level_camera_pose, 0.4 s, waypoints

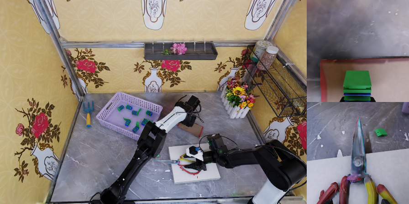R 167 865 366, -87 50 3, 4 1 100, 51. L 200 873 618, 21 92 33, 85 0 -53, 22. Camera 910, 0 74 67, 100 0 0
R542716342413550503504501600051 L550718405521592533585500447022

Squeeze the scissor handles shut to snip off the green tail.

R542716342414550503504501600051 L550721405521592534585500447017
